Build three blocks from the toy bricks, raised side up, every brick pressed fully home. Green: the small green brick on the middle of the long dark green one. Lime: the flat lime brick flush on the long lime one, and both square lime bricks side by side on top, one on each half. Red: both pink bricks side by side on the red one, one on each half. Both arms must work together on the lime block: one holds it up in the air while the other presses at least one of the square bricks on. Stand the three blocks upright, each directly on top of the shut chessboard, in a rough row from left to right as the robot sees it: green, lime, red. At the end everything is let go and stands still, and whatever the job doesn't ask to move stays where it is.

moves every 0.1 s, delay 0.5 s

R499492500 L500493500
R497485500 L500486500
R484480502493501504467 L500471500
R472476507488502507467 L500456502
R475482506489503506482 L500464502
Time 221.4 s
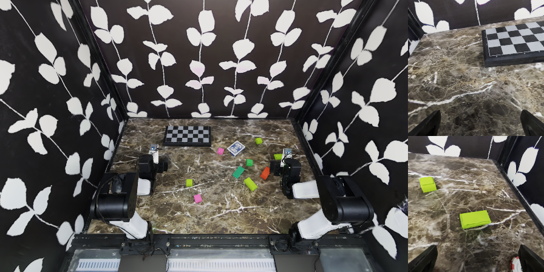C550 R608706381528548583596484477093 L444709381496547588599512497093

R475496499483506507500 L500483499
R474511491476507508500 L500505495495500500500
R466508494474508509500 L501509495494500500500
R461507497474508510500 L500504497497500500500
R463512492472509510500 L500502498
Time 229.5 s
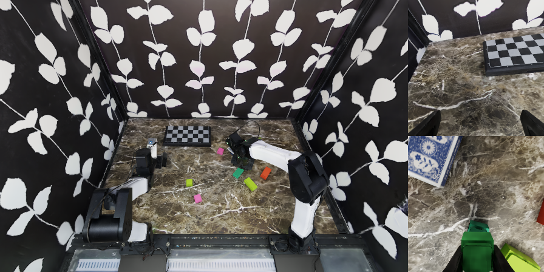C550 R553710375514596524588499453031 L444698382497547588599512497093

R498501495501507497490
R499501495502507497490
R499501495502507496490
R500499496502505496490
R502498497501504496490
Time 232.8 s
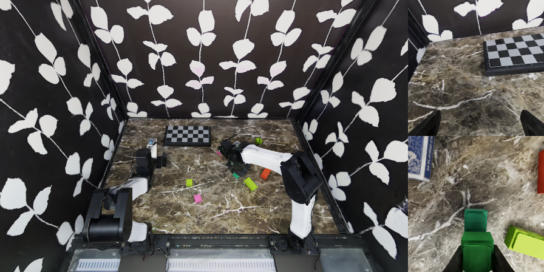C550 R551714371521595524576499435031 L444698382497547588599512497093

R504506498
R502504499
R499502499
R498501499
hold
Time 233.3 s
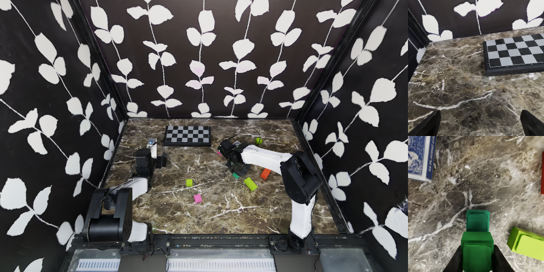C550 R552715371521595524576500435031 L444698382497547588599512497093

hold
hold
R500501499
R501501500
hold
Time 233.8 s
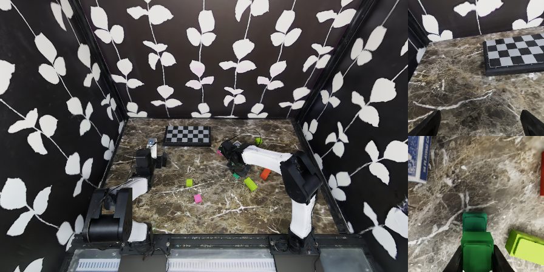C550 R552716371521595524576499435031 L444698382497547588599512497093

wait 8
R501500501500501500490
R503500501
R502500501
hold
hold
hold
R501502498499500499490
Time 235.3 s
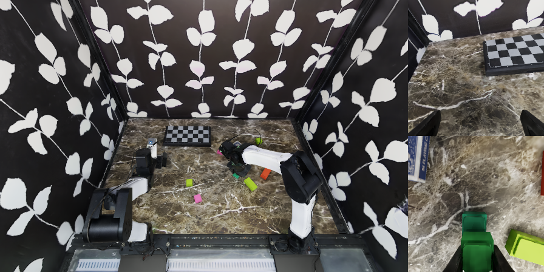C550 R553716371521595523576499435030 L444698382497547588599512497093

R502505497
R502505497498500499490
R500505498
R498504501500500500490
R498503501
R498503501
R498503501
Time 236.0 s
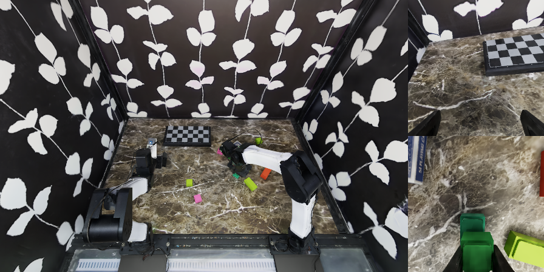C550 R554717370521595522576498435030 L444698382497547588599512497093

R498503501
R498503501
R499503501
R499503500
R499503500
R496503502
R494504503500500501490
R493504505
R493504506
R493504507501501502490
R493504506
R494504505
R493504506
R497507500498500501490
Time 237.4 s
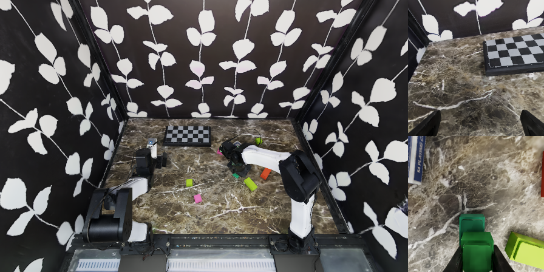C550 R553717371522595522576498435030 L444698382497547588599512497093

R499511494496500500490
R501511490495500500490
R501513488494500500490
R501516487493500500490
R501518486492500500490
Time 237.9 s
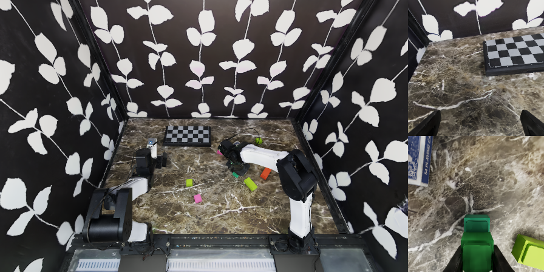C550 R552718373521595523576499435030 L444698382497547588599512497093

R501518486492500500490
R502520484491500500490
R503522482490500499490
R503523481490500499490
R503523481490500499490
R503523481490501499490
R503523482490501499490
R503523482490501499490
R503523482490501499490
R503523482490500499490
R503523482490500499490
R503523482490500499490
R502512491495500500490
R500500500500500500490
R500500500500500500522
R498501498499500501522
R499501498499500501517
R499498499
R499497499
R499496499
R500496499 L514497498498502500467
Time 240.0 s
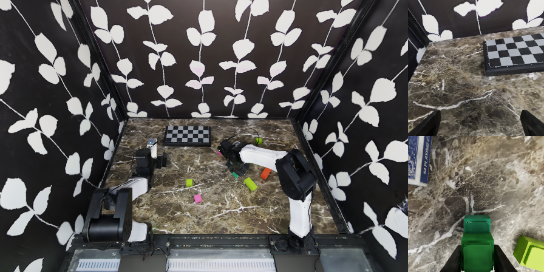C550 R552719373521595522576498435051 L444698382497547588599512497093

R500496499 L527494497496505500467
R500491499 L539494495494507500482
R500486499 L541493496494506500500
R501482500 L540495496494505501500
R500481501 L527498497495502501500
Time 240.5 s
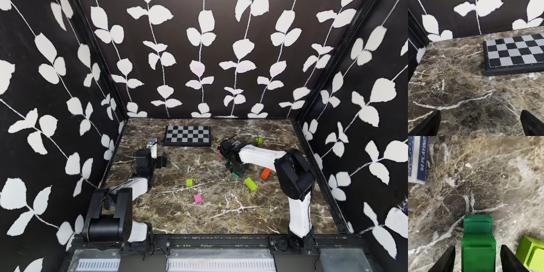C550 R551720373521595522576498435051 L445698381497547588599512497078

R498470503503497501500 L526499497494501501500
R497461504504495502500 L529498498494501500500
R497451505506493502500 L537497498494503500500
R497456505506494502500 L529499498495502500500
R502455503505492501500 L527503497493502501500
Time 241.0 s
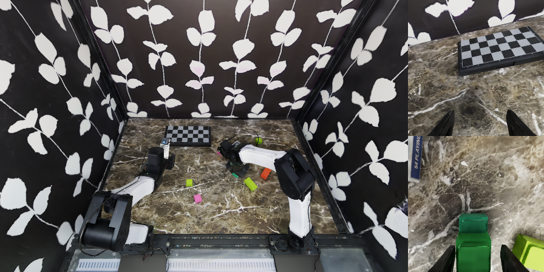C550 R552719372522596520576496435051 L463697378509553584598513482060

R507455501505491500500 L529505497492502502500
R510449500505489499500 L537503497492503502500
R507454501506491500500 L530502498494502502500
R516458500506491500500 L528503497494502502500
R525463498506490500500 L530504497493502502500
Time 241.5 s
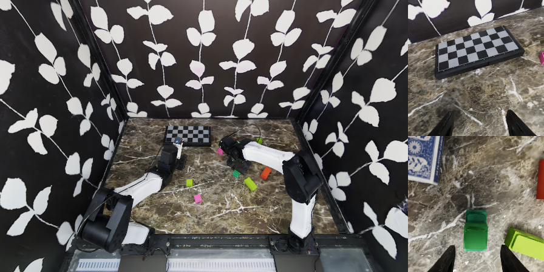C550 R552709372519595523579499439051 L476696376515558580596511474060

R533464495506489499500 L537503497492503502500
R526471496505491499500 L530503497494502501500
R526477495505490499500 L529503497494502502500
R529485493504488499500 L530505496493502502500
R537487491504487500500 L538504497492504503500
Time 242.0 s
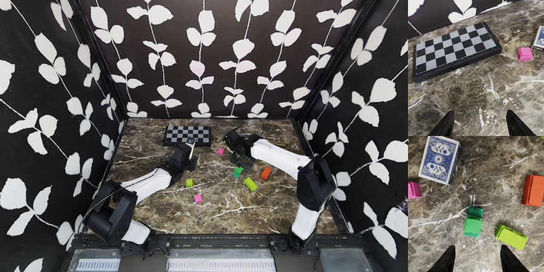C550 R555696371516594529586502448051 L490696374520563575593511466060

R527485496505490501500 L531503497494503502500
R524483499507488502500 L530504496494503502500
R525486499507487502500 L531506495493503503500
R531488495507486502500 L540506495492505503500
R524486498507489501500 L532505496493504502500
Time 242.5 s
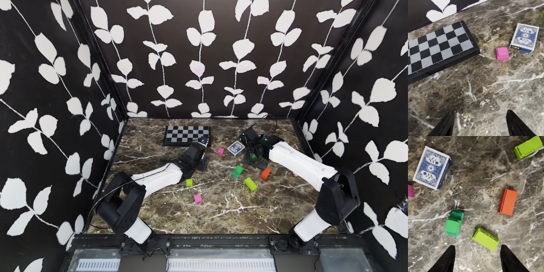C550 R569690367514594532590501457051 L506696371526568568590508457060

R521485499508487501500 L530505495493504502500
R523487499508486501500 L532507493492504503500
R531488496507485502500 L541507493491506503500
R523487499507488501500 L535507492492505502500
R507487503507489501500 L533511491492505502500
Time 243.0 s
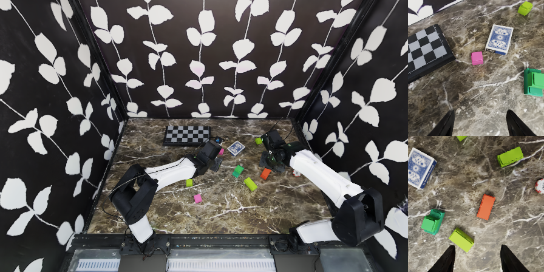C550 R582687363510593536594503466051 L520695370531572562586507450060

R495491506506490501500 L532514491491505503500
R494494506505493501500 L537515492491506503500
R496493506505496501500 L533514491492506502500
R497492506505497501500 L522519492493505502500
R497492506505498501500 L513523494493503503500
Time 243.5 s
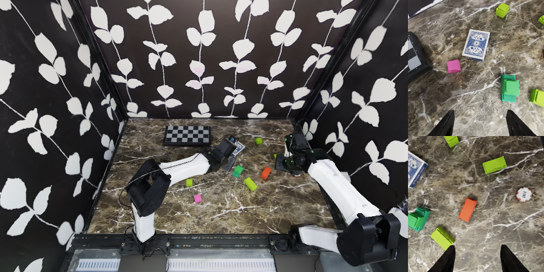C550 R593684361506591540597505475051 L533694368534576555582504443060

R498492506505499501500 L509525496494502503500
R498494504504500501500 L509524497495502502500
R499497503 L509520497496502501500
L510516498497502500500
L510514498498502500500
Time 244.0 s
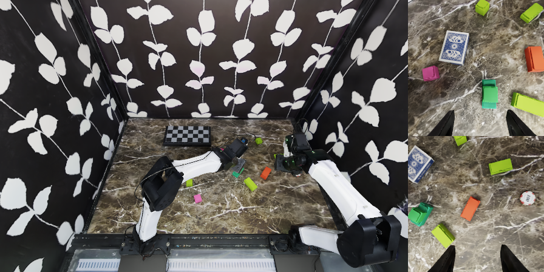C550 R591685361503591541598506481051 L544698366537580548578501438060

L510514499498502500500
L511514499498502500500
L510513499
L509510500
L508506500
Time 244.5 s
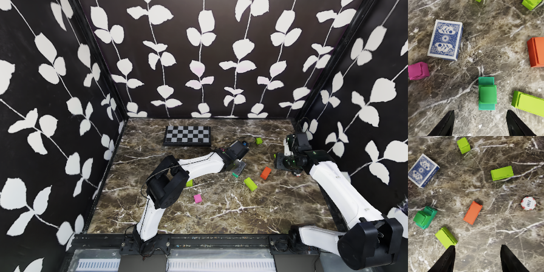C550 R591683363502589545598507482051 L546704365536582544577500436060

L507504501
L507504501
L507504501
L505504500
L503503500
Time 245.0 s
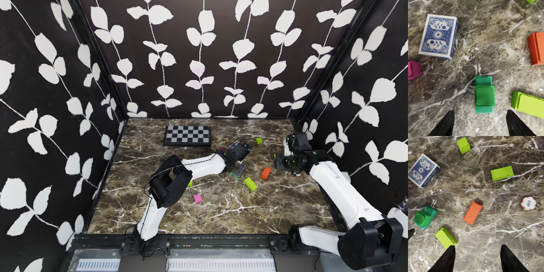C550 R591683363502590545598507482051 L547707364536583542576500435060

hold
hold
hold
hold
hold
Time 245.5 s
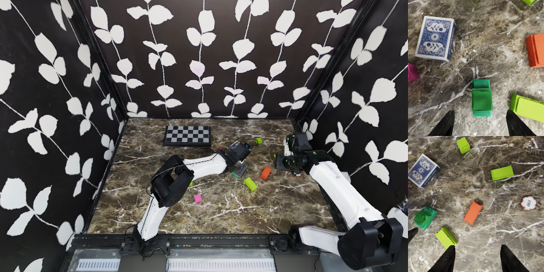C550 R591683363502590544598507481052 L548708364537583542576499435060

L502509501
L504515502
L505519503
L504514502
L503510502
L503506502
L503508502
L501512500
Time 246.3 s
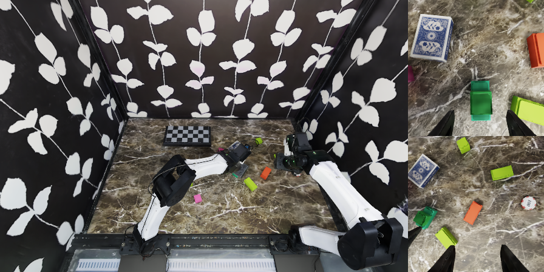C550 R591683363502590544598507481052 L549711365536584541576499435060

L500512500
L499511499
L499512499
L498511498
L497510497
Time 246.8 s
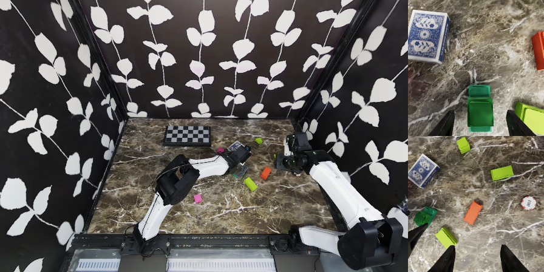C550 R591683363502590544598507481052 L551714366537583542576499435060

L496508497
L496508497
L496508496
L496507497
L497505497
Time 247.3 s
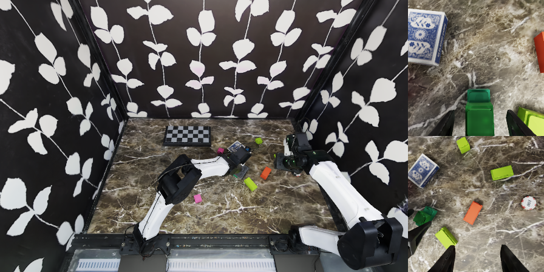C550 R591683363502590544598507481052 L552716367538582542576499435060

L499502499
hold
hold
hold
L500500500499500501460
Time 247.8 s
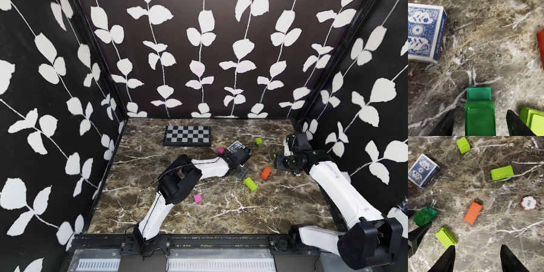C550 R591683363502590544598507481052 L551718366537583542576499435060

L500500500499500501460
L500499500499500501474
L500499500500500500487
L500499500500500500487
L500499500500500500487
hold
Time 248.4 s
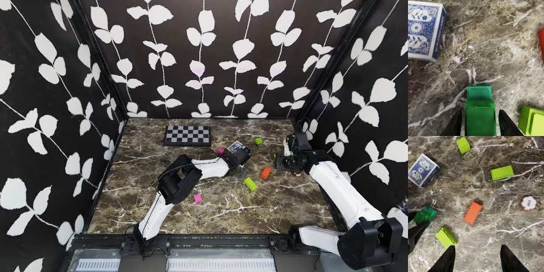C550 R591683363502590544598507481052 L551718366537583541576499435031

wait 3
L500489500
L499478501
L487465509500495500490
L475452519501492499490
L465454526502490498490
L458457533503488497490
L457465534504488496490
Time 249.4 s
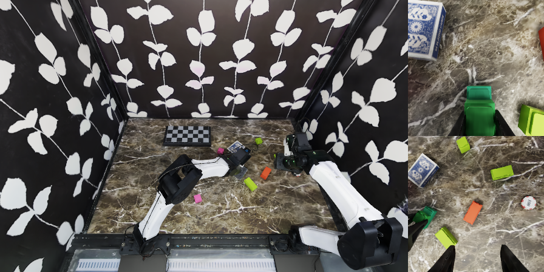C550 R591683363502590544598507481052 L550718365536584540576499435031

L468475523503492497490
L468482519503493498490
L466484520502493499490
L460484523503492498490
L466482522503493498490
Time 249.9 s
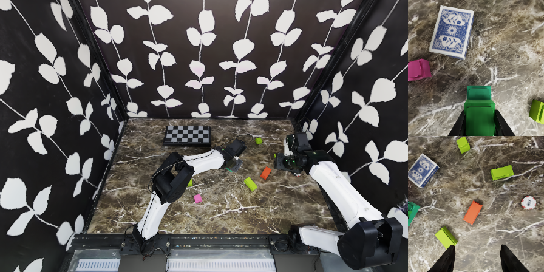C550 R591683363502590544598507481052 L540708374531585543582499443031

L466481522504494497490
L468479522504495497490
L464480524504494497490
L470480521505495498490
L468481521504495498490
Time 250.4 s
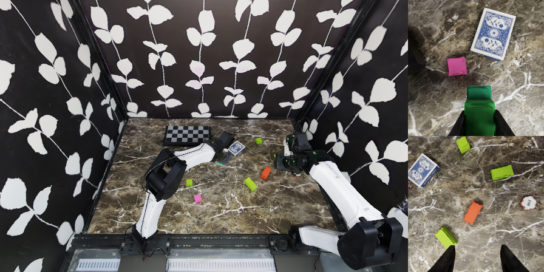C550 R591683363502590544598507481052 L527708382524586545588499453031

L467481521504495498490
L463480525504494498490
L468480521505495498490
L468478523505495498490
L470478524505495498490
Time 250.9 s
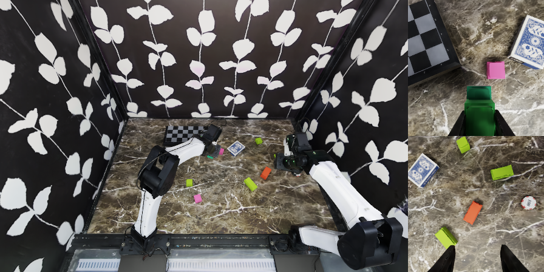C550 R591683363502590544598507481052 L515707391521586547592499462031

L466477528505494498490
L471479525505495499490
L469483524504495499490
L468489523503495500490
L464492525502494500490
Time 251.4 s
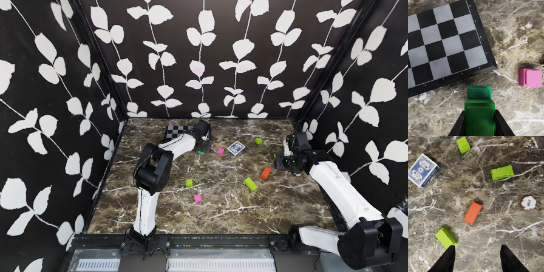C550 R591683363502590544598507481052 L503707398517586548595499470031

L469495522502495500490
L467497522501495500490
L467496522501495501490
L464495526501494500490
L469494521502495500490
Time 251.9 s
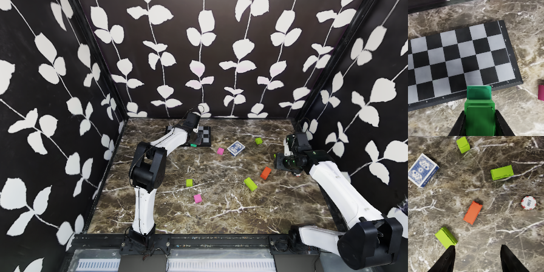C550 R591683363502590544598507481052 L491702408513584553598498479031

L468497520501494500490
L467499521501494501490
L466500524501494500490
L468500520501495500490
L474506514501496500490
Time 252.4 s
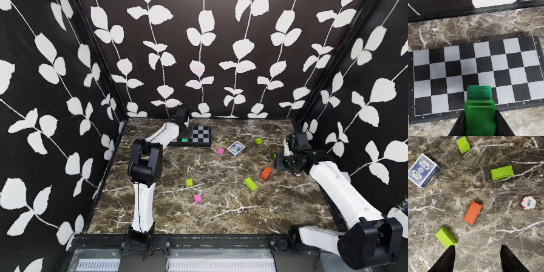C550 R591683363502590544598507481052 L478701417507584554599498489031

L483510510
L489512509501499501490
L492510509
L492507509503500500490
L493503509505500500490
